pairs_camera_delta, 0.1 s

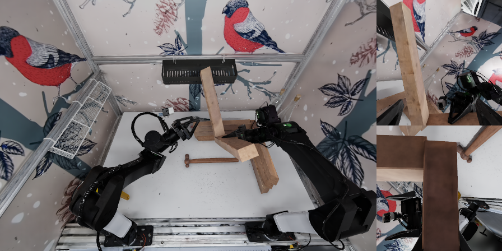R 163 66 637, -83 21 51, 26 96 4, 30. L 21 -23 629, 79 -60 10, 24 16 -96, 94. Camera 798, -1 -64 -77

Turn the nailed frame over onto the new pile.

R: position x=+22 y=-13 z=-5 rotation rx=+12.7 ry=+1.5 rz=-12.7 grip=-30 | L: position x=-14 y=+19 z=+25 rotation rx=-5.5 ry=-1.4 rz=+2.6 grip=+1
